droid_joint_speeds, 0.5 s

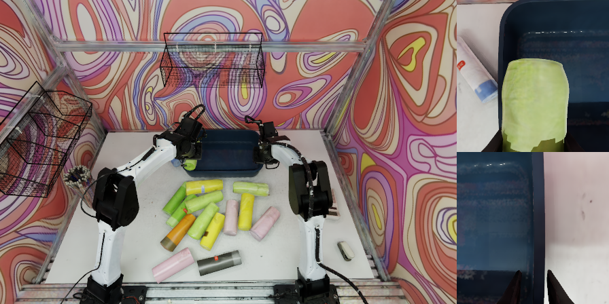R joints 11 126 99 -37 -1 13, 518 -205 55, 42 10 -90, -1 -99 -11, 28. L joints -28 126 112 -46 -14 -22, 502 88 122, 53 -1 -85, -2 -100 0, 41. Camera -119 -61 885, 63 0 -77, -1 -100 0

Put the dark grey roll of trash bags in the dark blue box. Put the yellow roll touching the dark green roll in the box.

[0.08, -0.70, -0.57, -0.21, -0.27, -0.67, 0.56, 0.00, 0.01, 0.01, -0.01, 0.01, 0.00, 1.00]
